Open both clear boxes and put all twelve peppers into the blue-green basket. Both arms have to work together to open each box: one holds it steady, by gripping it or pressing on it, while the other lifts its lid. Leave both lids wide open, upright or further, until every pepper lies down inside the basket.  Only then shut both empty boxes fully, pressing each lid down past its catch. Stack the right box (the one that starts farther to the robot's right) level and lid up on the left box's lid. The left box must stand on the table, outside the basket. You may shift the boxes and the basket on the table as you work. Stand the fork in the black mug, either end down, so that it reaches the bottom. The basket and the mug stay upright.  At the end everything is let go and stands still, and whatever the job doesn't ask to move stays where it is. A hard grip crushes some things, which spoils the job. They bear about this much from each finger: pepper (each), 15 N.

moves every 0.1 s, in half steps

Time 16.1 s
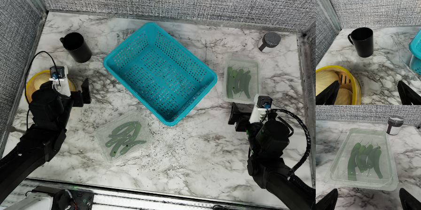C573 R575672302506544589600496495093 L422661321495544590599510500093

R501508494486502502500 L487516473487510528500
R503514490472504505500 L474532449474520555500
R506476517470504505500 L453534419466528578500
R509430547475506507500 L437528404464532589500
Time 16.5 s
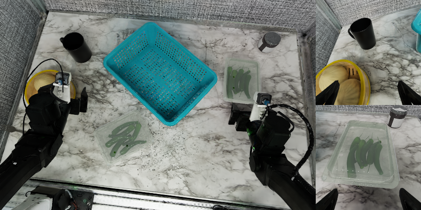C573 R575671304506553585600497494093 L418664314492551586594532489093

R512410569475508507500 L429528403458534593500
R512420569467508508500 L427532406452538594500
R511454563455508507487 L429542409442542593500
R510486557445508508487 L429548407436544590500
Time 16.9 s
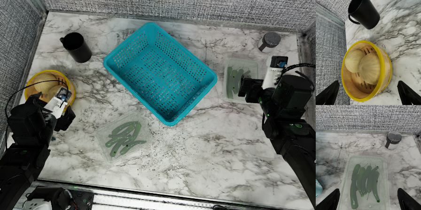C573 R577652321507558581600499493084 L406665301481561577569564466093

R510514551441508509493 L436546411429548584500
R509522547443508508500 L436536415426550579500
R507534547446508506500 L439522422423554569460
R506542550448508506500 L440510428422556561460
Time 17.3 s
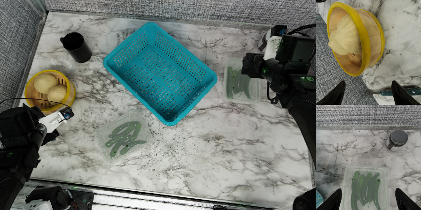C573 R578651336506575566600500490080 L396670289471576558533565432063

R504558556454506505500 L442506432421556549460
R503568562458506505500 L446510430418556539473
R499584566468504504500 L449512439424546527483
R498592569474504503500 L452514451431538516500
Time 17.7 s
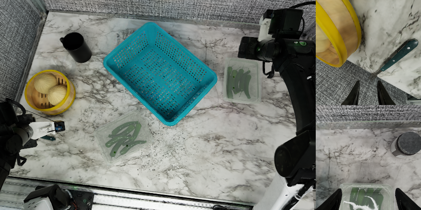C573 R579661351506583555599501488080 L386671282466587535505539408027

R498584551482502500500 L464520462446526504500
R494568537486502500500 L474526469456516499500
R493538511490502499500 L489518475472510497500
R492510503 L498508484484508498500
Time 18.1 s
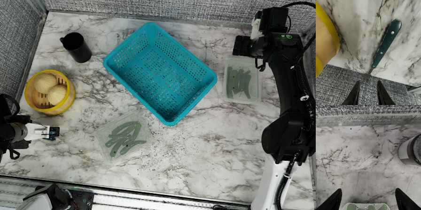C573 R580672358506586550599500488080 L381675278468593520498521402027

R489500495 L501498490492504499500
R490498497 L499494492
R490498497 L499494492
R490496497 L499494494
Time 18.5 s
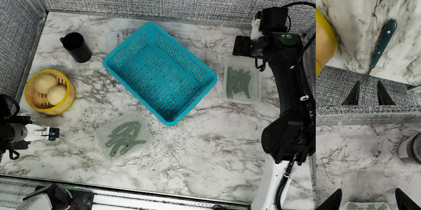C573 R580671357506587550599500487080 L381675278468593519497519402027

R490500499 L500496496
R494502499 L502498496
R498508498 L502500496
R502512496
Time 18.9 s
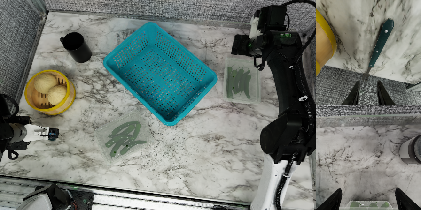C573 R579670357507587549599500487080 L382674277469593518497518402027

R502510498
R502506498
R502506500
hold
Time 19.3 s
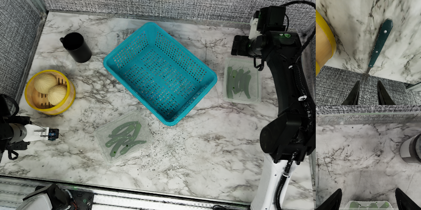C573 R579671357507587549599500487080 L382674277469593518497518402027

hold
hold
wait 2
L500506500498500500500
L500512500496500498500
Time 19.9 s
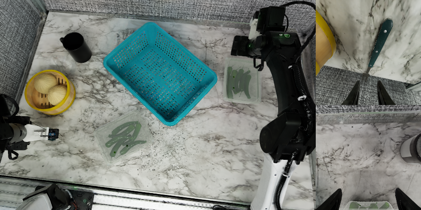C573 R579671357507587549599500487080 L382674277469593517497517402027

L500516500494500497500
L500518500492500497500
L500518502492500497500
L500516500494500497500
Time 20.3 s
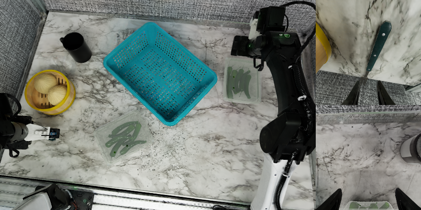C573 R579671357507587549599500487080 L382677277471595513497513401027

L502518500492500497500
L502518500492500497500
L500518500492500497500
L502520498492500497500
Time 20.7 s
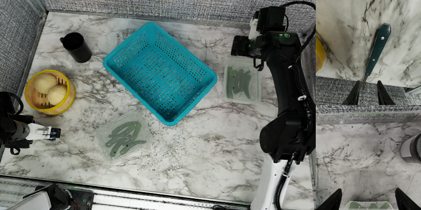C573 R579671357507587549599500487080 L381680277472596509497508400027

L502520498494500497500
L502518498494500497500
L502518500493500495500
L502520500491500495500
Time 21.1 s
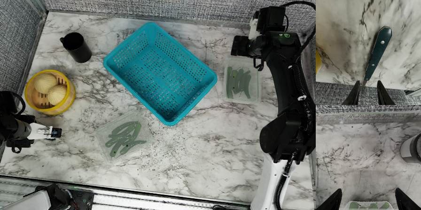C573 R579671357507587549599500487080 L381682277473596505498505400027

L502518500491500495500
L504520496491500495500
L504520496491500495500
L504520496492500497500
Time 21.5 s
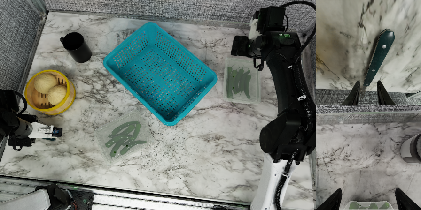C573 R579671357507587549599500487080 L381685277475597501498501400027

L504520496491500495500
L504520496491500495500
L504518498493500495500
L504514496494500497500
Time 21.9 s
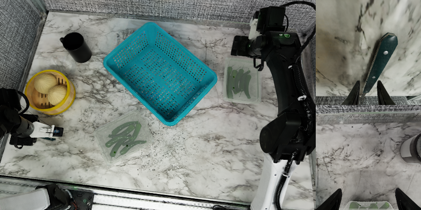C573 R579671357507587549599500487080 L381687277476597498498498400027

L504508496
L504506496
L504504496
L505506493
L504506496
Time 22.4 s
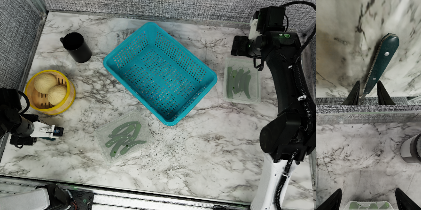C573 R579671357507587549599500487080 L381688277477597498498497400027

L504504496
L504504496
L504502496
L502500496
L502500496
L502500496
hold
